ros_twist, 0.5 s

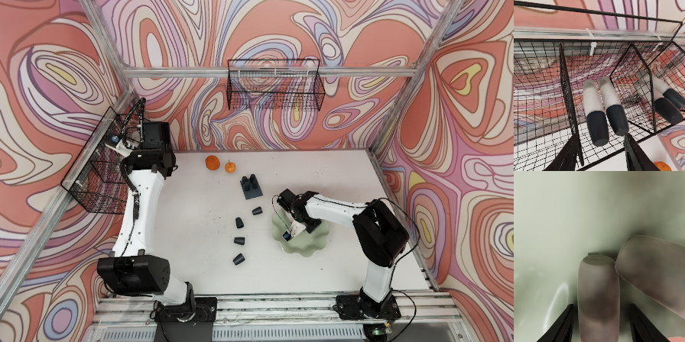R 306 -156 46, 31 -38 -87, 82 58 4, 51. L 361 449 368, 42 77 -47, 91 -34 25, 44. Camera -119 65 896, 63 0 -78, -1 -100 -1

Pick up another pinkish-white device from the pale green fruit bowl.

right_twist: {linear: {x: 0.000, y: 0.002, z: 0.000}, angular: {x: 0.00, y: 0.00, z: 0.00}}
right_gripper: {position: 0.050}
left_twist: {linear: {x: 0.034, y: -0.254, z: -0.094}, angular: {x: 0.08, y: 0.52, z: -1.18}}
left_gripper: {position: 0.054}
